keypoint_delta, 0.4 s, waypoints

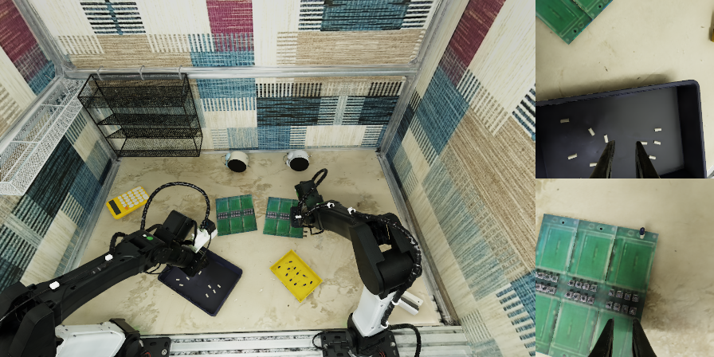R 108 846 517, -12 87 48, 99 10 8, 16. L -198 806 340, 36 91 21, 77 -17 -61, 19. Camera 884, 0 77 63, 100 1 0

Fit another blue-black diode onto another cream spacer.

R477464444520516481522522444 L504502500462516495463510483
